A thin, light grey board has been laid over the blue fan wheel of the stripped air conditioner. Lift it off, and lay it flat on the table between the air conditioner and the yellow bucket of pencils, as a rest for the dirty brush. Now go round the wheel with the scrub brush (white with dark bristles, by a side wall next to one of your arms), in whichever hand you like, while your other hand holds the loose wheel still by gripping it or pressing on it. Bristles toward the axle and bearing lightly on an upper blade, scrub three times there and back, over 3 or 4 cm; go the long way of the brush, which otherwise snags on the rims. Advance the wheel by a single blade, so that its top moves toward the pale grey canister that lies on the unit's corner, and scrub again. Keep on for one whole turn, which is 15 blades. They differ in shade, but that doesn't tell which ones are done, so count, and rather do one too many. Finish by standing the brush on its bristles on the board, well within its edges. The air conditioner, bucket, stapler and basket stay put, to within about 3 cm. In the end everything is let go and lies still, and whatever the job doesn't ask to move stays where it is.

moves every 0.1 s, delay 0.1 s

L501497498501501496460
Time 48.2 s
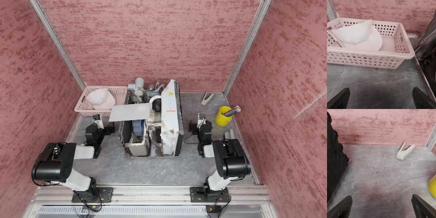C552 R554700384500530595600496501091 L405700381497531595600493506092

L502495496502501492460
L504488491503503480477
L505479486505505470500
L508469482507508459500
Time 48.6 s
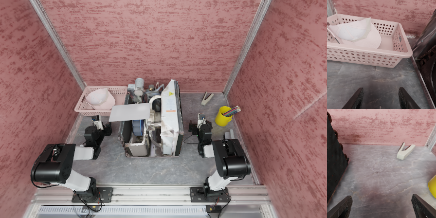C552 R554700384500530595600496501091 L405698379501529596598480505051

L513466478507511451500
L518467475503514446500
L521465473502517444500
L523461471499520444500
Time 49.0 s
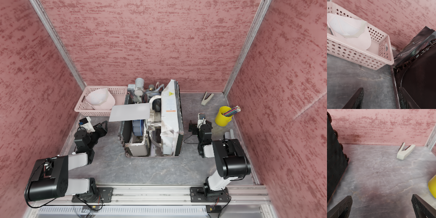C552 R554700384500530595600496501091 L407688372519517597578437496051

L524461468496523444500
L527459465492526446500
L530460462488530447500
L532463461486531454500
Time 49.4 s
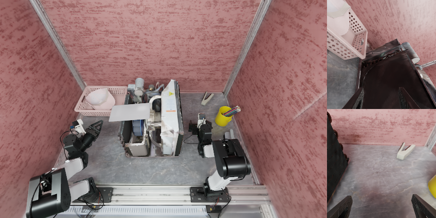C552 R554700384500530595600496501091 L410678365539505592540409488051

L532468462484531459500
L529475469486527470500
L523481475489521479500
L515488483493514488500
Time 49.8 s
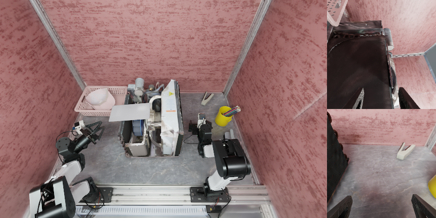C552 R554700384500530595600496501091 L418669356561496579499400495051

L508491489497508494500
L504494494499504497500
L501496497
L500496498
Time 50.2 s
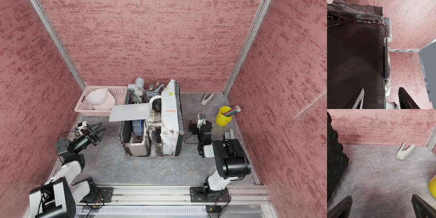C552 R554700384500530595600496501091 L421667353567495574490400502051

L500496498
L500497498
L500498499
hold
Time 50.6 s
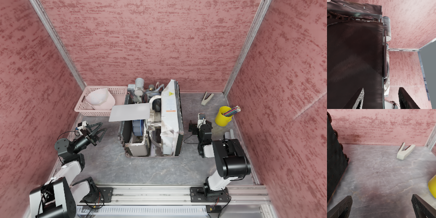C552 R554700384500530595600496501091 L421666352568494573490401501051

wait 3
L501500502
L503499504
L509498510
L514497515
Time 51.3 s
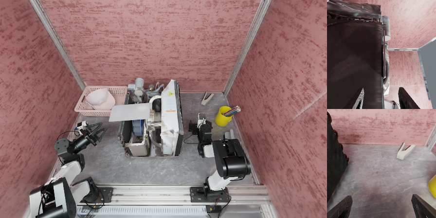C552 R554700384500530595600496501091 L422666352568494573490400500051

L518495523
L518492529501497501500
L515492530501496501500
L513493528501495501500
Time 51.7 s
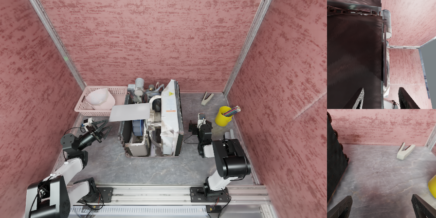C552 R554700384500530595600496501091 L429665357571494570490401501051

L508495523501495501500
L505496519501495501500
L502497514501496501500
L500497510501497501500
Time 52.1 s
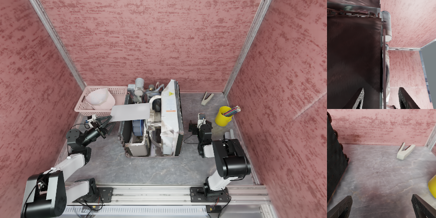C552 R554700384500530595600496501091 L432664362569494572490401501051

L500496508
L501496507
L501496506
L501497506
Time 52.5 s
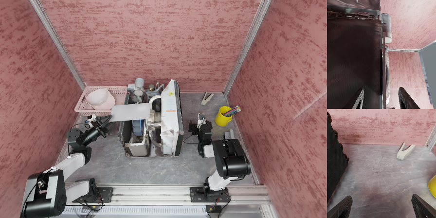C552 R554700384500530595600496501091 L432664363568494573490401501051

L501498505
L500500503
hold
hold
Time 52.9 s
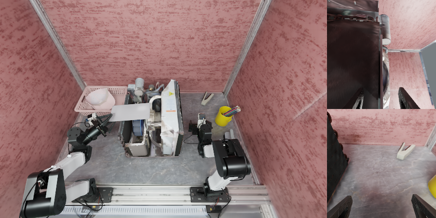C552 R554700384500530595600496501091 L432664364568494573491400500051

hold
hold
L500499500500500500460
L500499500500500500460
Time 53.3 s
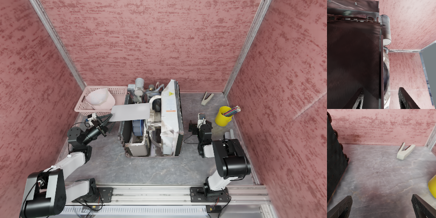C552 R554700384500530595600496501091 L432664364568494573491400500033

L500499500500500500467
L500499500500500500488
hold
L501502499
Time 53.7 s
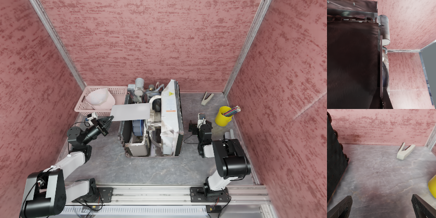C552 R554700384500530595600496501091 L432663364568493573491400499003

L501503499
R498495499501499504460 L501499499
R496490498501498507460 L500496499
R490475495502495518469 L501486499
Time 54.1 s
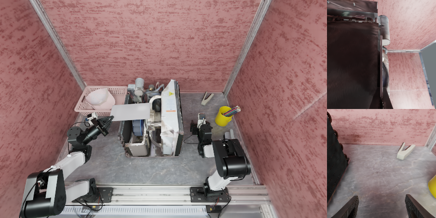C552 R554700384500530595600497501062 L432663364567494574491400500003

R485462492503493527488 L502477499
R481448489502490537494 L506463499
R477444487500487543500 L510453499
R473443484496484547500 L517448500502500501498
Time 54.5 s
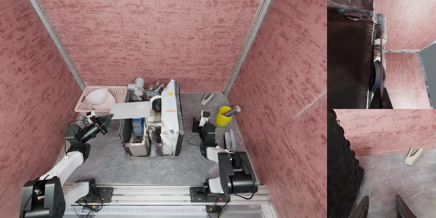C552 R550683381485521597596525510041 L434654364568494573491400500003

R470444481492482549500 L521449501
R468446477486480549500 L525456502499499502498
R468445474483478549500 L527462503497497502498
R468444471479476547500 L530472504497497503498
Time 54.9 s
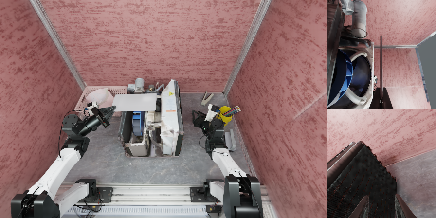C552 R542661376461511591572565523041 L444638364571494570493400499003

R468444468477475546500 L533478505498496503498
R465445465473473543500 L535484507499495503498
R464445462471471541500 L536487509499495504498
R465450463471472535500 L532486509500494503498
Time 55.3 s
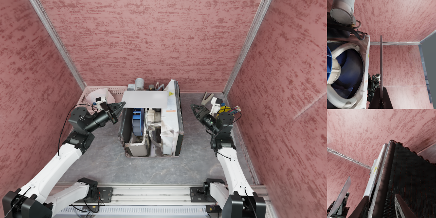C552 R533641367437504577533592522041 L458632363573499568497400502003

R468456464472473531500 L527483509502494502498
R475469471476479523500 L518483508503494501498
R480479476481483517500 L511485508503495500498
R488488484487489510500 L503487506503496499498
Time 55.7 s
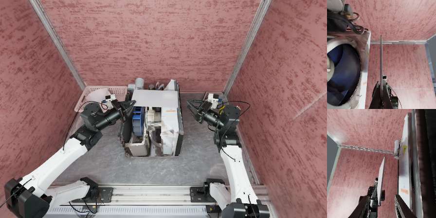C552 R526629360422501563507599508041 L467631364572503569500400503003

R492494490492493506500 L499488505504497499498
R495495493496496503500 L498487503504498498498
R496495495498497501500 L499486502504499498498
R496495496 L499486501504499497498
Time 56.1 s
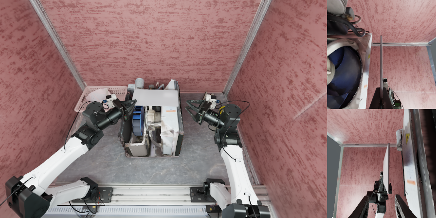C552 R525628358419501558501600499041 L467631365570504571502400504003

R497495496 L500485501504499497498
R497496497 L500487501504500497498
R499498499 L500488501504500497498
R499499499 L500491500503500498498
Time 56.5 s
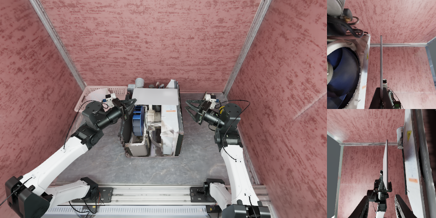C552 R524627357418501557501600499041 L467629366569502572501400502003

L500494500
L500497500
hold
hold
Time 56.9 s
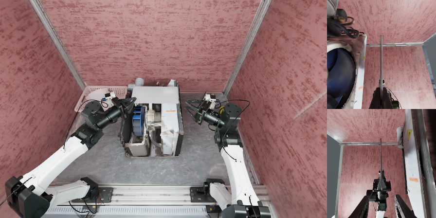C552 R524627357417501556501600498041 L467627366569500572500400500003

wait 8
R498500502
R496499503
R490499507
R486499513
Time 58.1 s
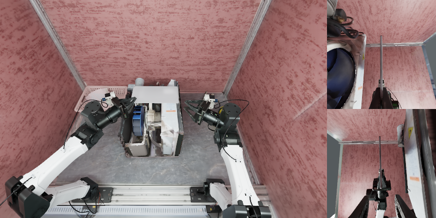C552 R522627356417501555501600499041 L467627366569499572499400500003

R481500518
R479500522501504500500
R481499522502504500500
R484497522504505500500
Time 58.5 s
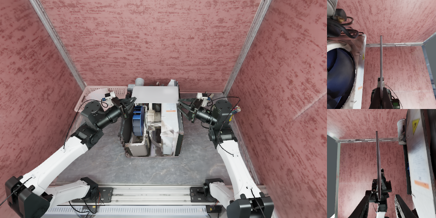C552 R513628360415503553501600496041 L467627366569499572499400500003

R490495519504505500500
R494495515504505500500
R499495511504504500460
R501495508504503500460
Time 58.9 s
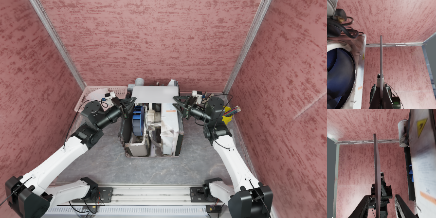C552 R510628363416502554501600497029 L467627366569499572499400500003

R501497506503503500483
R501499506
R501499506
R501499506
R501499506
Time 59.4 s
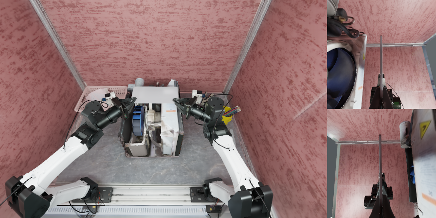C552 R510627364416502555501600498003 L467628366569500572499400501003

R502498505
R502498505
R502499504
R502499504
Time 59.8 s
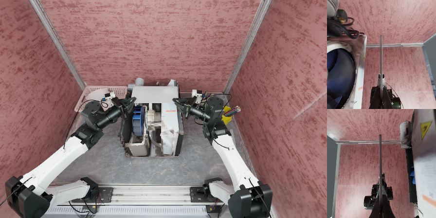C552 R510627364416501555501600499003 L467628366569500573499400500003

R502499503
R502499503
R502499503
R502499502
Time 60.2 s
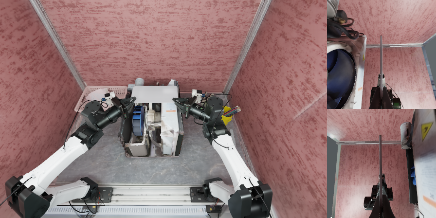C552 R509627365417501555500600499003 L467627366569500573499400500003

R502499502
R502500502
R502500502
R502500502
R502500502
R502500501
hold
L501501499500501500524
L501501499500501500524
L501501500500501500518
R495499492500494500498
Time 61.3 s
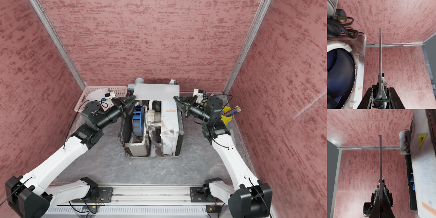C552 R511627367421501561501600499003 L467627366570499572499400500025

R493499489500492500498 L499501501
R493499489500492500498 L499501501
R498499491500494500498 L496501499
R504499493500496500498 L494501497
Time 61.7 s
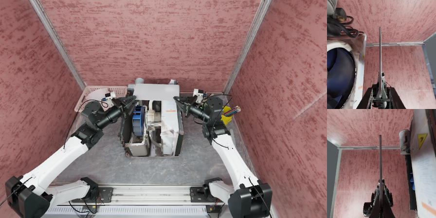C552 R511627367420501560501600499003 L467627366570499572499400500026

R518501497500505499498 L489501491499498501500
R529502499499512499498 L485499485
R541506501498522498498 L484502480496496505474
R549513504497531498498 L484510480492494510474
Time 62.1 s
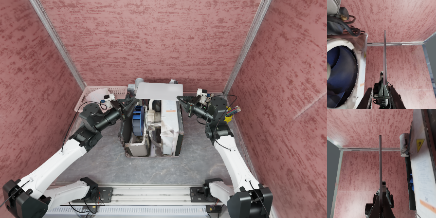C552 R516625367423500564501600501003 L466628362570500571500400500018

R555522510494538498498 L489524483486491518490
R559527514492542498498 L494532486483488524500
R563528517491545498498 L495535487482486530500
R567528517491546497498 L491540488482484535500
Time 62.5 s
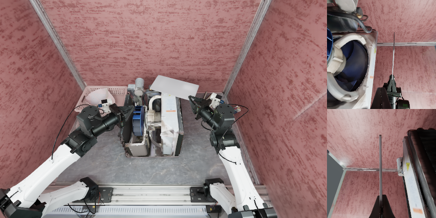C552 R531625368449500586502600501003 L466632356566516573514401510000

R567529515492546497498 L487546490482483540500
R566530512492545497498 L483550488483484544500
R557539508492540497498 L479548486485486546500
R547546505492534496498 L476544485488487546500
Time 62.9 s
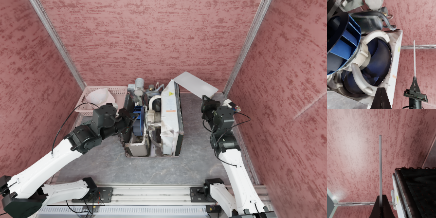C552 R551631373495506600504600494003 L470643350547551572548417528000

R532561504492523496498 L474540484491489547500
R521569503492515495498 L473537483492491547500
R511573501493508496498 L472533485494492545500
R505571500494504496498 L471528488496493541500
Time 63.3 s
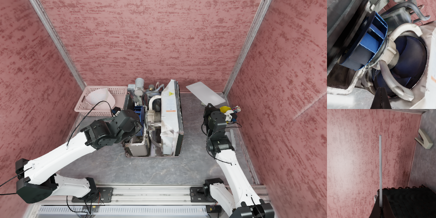C552 R559649374514516598506598483003 L470653345523570568573441536000

R501568500496502496498 L471524494498494533500
R499567501497501496498 L473519500500495526500
R498566501498500496498 L477515506501495517500
R498564500498500497498 L481516510502495512500
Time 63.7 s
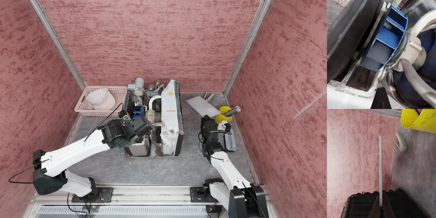C552 R560679374517527595511595471003 L467662343502576565585465539000

R498554500500500497498 L483518511502496510500
R498545500502500498498 L486518512502497508500
R498527501504500498498 L487512512502497506500
R499514500505501499498 L488507511502497505500
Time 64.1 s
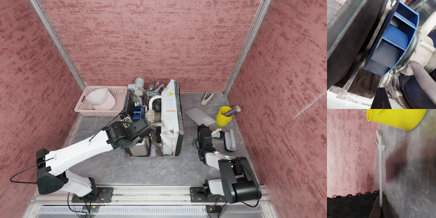C552 R560698374518534592514592463003 L466668345499577564587469539000

R499500500507501499498 L489502508502497505500
R499496498506500500498 L489501505502497505500
R499500495 L488502503501497506500
R500503494 L487502503501497506500
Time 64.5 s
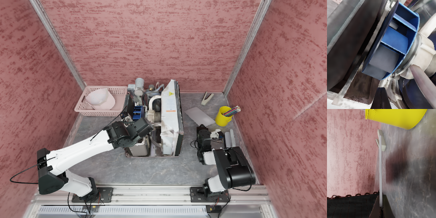C552 R560699375518529594514594468003 L466668346499576565586467539000

R500506493 L487502502501497507500
R500508493 L487502502500497507500
R500508494 L487502502500497506500
R499505497 L490502501500498505500
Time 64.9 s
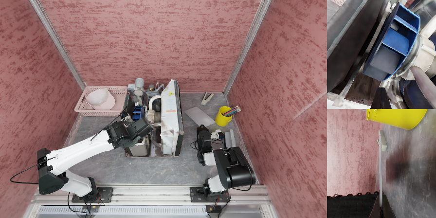C552 R560699374518528594514594469003 L465669347497575566587469539000

R499502499 L493500501500498503500
L497500500
hold
hold
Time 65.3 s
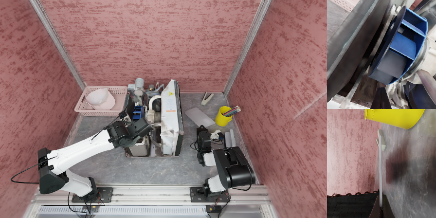C552 R560699374518529594514594469003 L463669347493575565587473541000

L501498500
L501498500
L501498500
L502498500
L501498500
L501498500
L501498500
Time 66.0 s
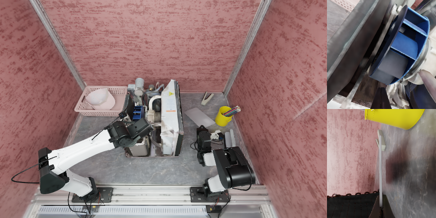C552 R560700374518529594514594469003 L463669347493576565587473541000

R500503499 L502498500
R500505500 L501498500
R500509500 L501498500
R500510501
R500510501500500499498
R500509502500501499498
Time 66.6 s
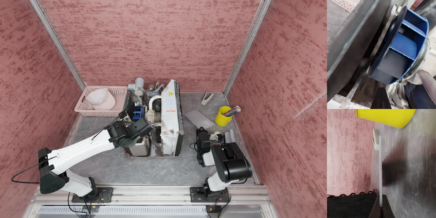C552 R560704373518531593515593466003 L463669347493575565587473541000

R500510501495500497540
R500513500490500495540
R501514500484500492538
R500512502481500491513
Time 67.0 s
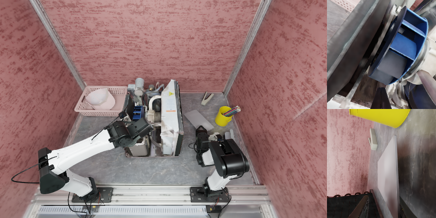C552 R560707373519535592517591462044 L463669347493575565587473541000

R501512502479501490506
R502518498476501489500
R503523494474501489500
R504524492473501488500
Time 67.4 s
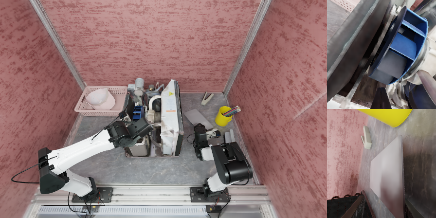C552 R559708376522546586524583449054 L463669347493575565587473541000

R505520491475501489500
R505518491476501489500
R507517487478501490500
R508517483480501491500
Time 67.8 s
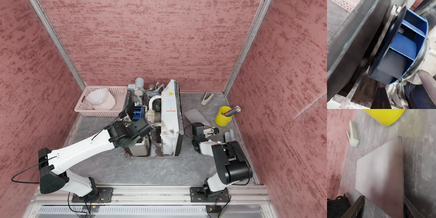C552 R559712376527560576531569434054 L463669347493575565587473541000

R510514479484501493500
R511510478487501495500
R511499479491501496500
R511491479493501497500
